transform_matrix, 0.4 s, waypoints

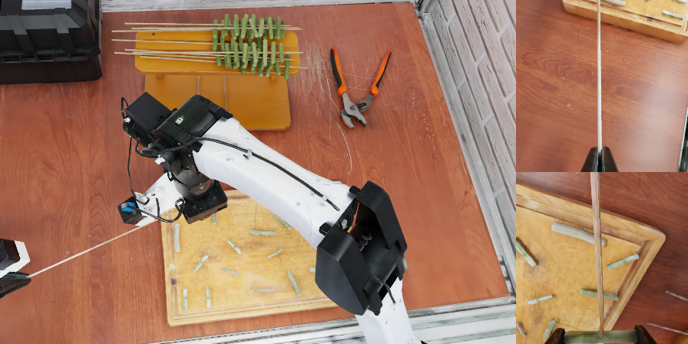R 279 5 108, 0 -3 -100, 91 42 -1, 46. L 157 268 104, 30 -64 -71, -90 -43 1, 1. Camera -4 -5 872, 40 -11 -91, -5 -99 10
right matrix: -0.419 0.908 0.002 0.279 0.908 0.419 -0.030 0.005 -0.028 -0.011 -1.000 0.108; gripper: 0.046
left matrix: 0.313 -0.903 0.295 0.157 -0.641 -0.430 -0.635 0.268 0.701 0.009 -0.713 0.104; gripper: 0.001

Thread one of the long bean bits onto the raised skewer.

right matrix: -0.429 0.901 -0.064 0.247 0.894 0.433 0.114 0.077 0.131 -0.008 -0.991 0.107; gripper: 0.043
left matrix: 0.310 -0.904 0.293 0.156 -0.647 -0.427 -0.632 0.269 0.697 0.007 -0.717 0.103; gripper: 0.000
